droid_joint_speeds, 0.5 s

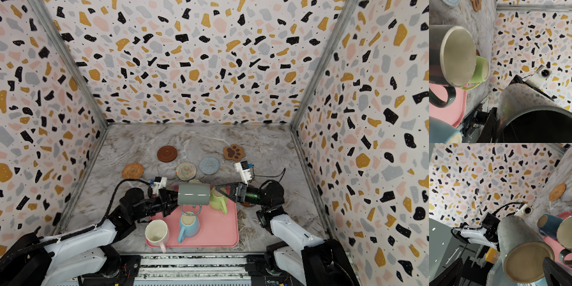R joints 16 62 15 59 -64 74, 200 -92 242, 18 98 9, 47 0 -88, 91. L joints -39 62 15 35 27 -88, 202 42 169, 40 -90 -17, 12 -14 98, 10. Camera -137 -56 886, 65 -2 -76, -1 -100 2

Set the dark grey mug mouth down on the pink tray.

[0.02, 0.01, 0.00, 0.02, 0.01, 0.00, 0.00, 0.02, 0.01, -0.01, 0.09, 0.02, -0.03, 1.00]
